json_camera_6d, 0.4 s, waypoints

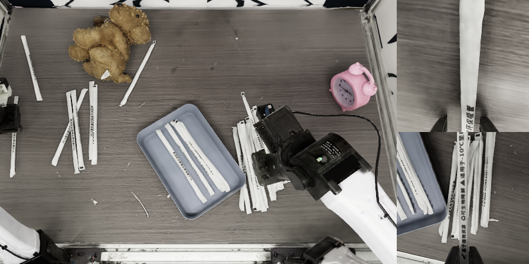R 151 66 689, -7 9 99, 96 -26 9, 7. L -512 -8 877, -9 33 94, 99 -10 13, 27. Camera 843, 0 -32 -95
{"right": {"position": [0.151, 0.066, 0.689], "rotation": [-0.263, -0.962, 0.068, 0.962, -0.257, 0.089], "gripper": 0.007}, "left": {"position": [-0.512, -0.008, 0.877], "rotation": [-0.141, -0.938, 0.317, 0.986, -0.103, 0.133], "gripper": 0.027}}

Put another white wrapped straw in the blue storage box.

{"right": {"position": [0.102, 0.079, 0.723], "rotation": [-0.362, -0.931, 0.053, 0.927, -0.353, 0.123], "gripper": 0.006}, "left": {"position": [-0.510, -0.003, 0.879], "rotation": [-0.141, -0.933, 0.330, 0.985, -0.100, 0.137], "gripper": 0.006}}
